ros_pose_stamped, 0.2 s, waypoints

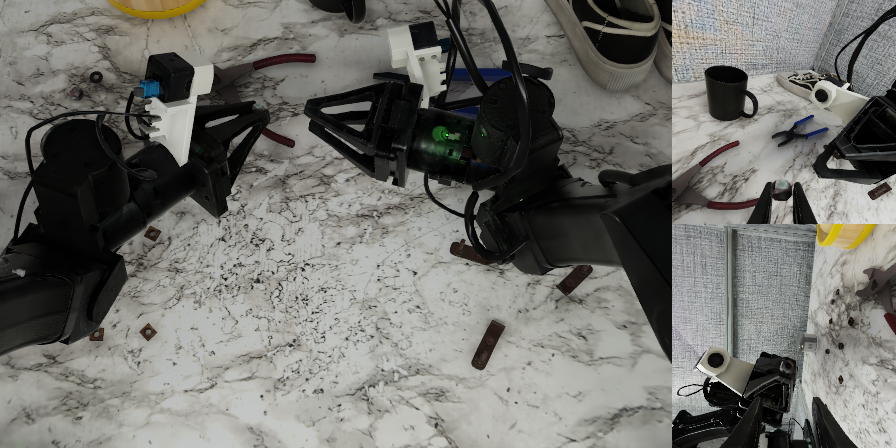R 371 36 138, 26 96 -3, 6 -5 -100, 35. L 374 104 136, 68 -70 -21, -66 -71 23, 14. Camera -1 9 858, 35 2 -94, 1 -100 -1
right_pose: {position: {x: 0.3714, y: 0.0358, z: 0.1383}, orientation: {x: -0.716, y: 0.068, z: -0.118, w: 0.685}}
right_gripper: {position: 0.0348}
left_pose: {position: {x: 0.3739, y: 0.1037, z: 0.1359}, orientation: {x: 0.747, y: -0.214, z: 0.547, w: 0.312}}
left_gripper: {position: 0.0138}

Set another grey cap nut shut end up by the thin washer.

right_pose: {position: {x: 0.3440, y: 0.0968, z: 0.1080}, orientation: {x: -0.783, y: 0.000, z: -0.241, w: 0.573}}
right_gripper: {position: 0.0363}
left_pose: {position: {x: 0.4005, y: 0.1614, z: 0.1064}, orientation: {x: 0.869, y: -0.046, z: 0.420, w: 0.260}}
left_gripper: {position: 0.0000}
